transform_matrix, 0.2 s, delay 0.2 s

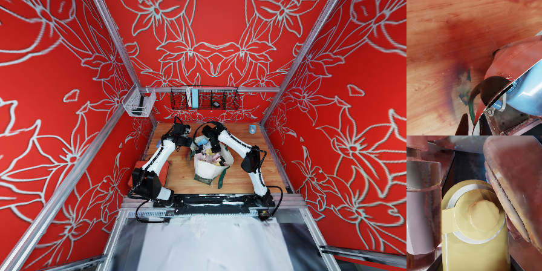R 330 -13 139, 15 -6 -99, 97 22 14, 53. L 353 178 198, 50 -30 -81, -33 -93 14, 10. Camera -149 80 879, 64 -1 -77, -1 -100 1
right matrix: -0.207 0.966 0.153 0.330 0.974 0.218 -0.059 -0.013 -0.090 0.136 -0.987 0.139; gripper: 0.053
left matrix: 0.800 -0.330 0.502 0.353 -0.195 -0.933 -0.303 0.178 0.568 0.144 -0.810 0.198; gripper: 0.010

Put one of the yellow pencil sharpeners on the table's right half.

right matrix: -0.168 0.965 0.201 0.320 0.983 0.180 -0.043 -0.013 -0.078 0.191 -0.979 0.162; gripper: 0.013
left matrix: 0.799 -0.331 0.502 0.353 -0.195 -0.932 -0.305 0.178 0.569 0.146 -0.809 0.198; gripper: 0.000
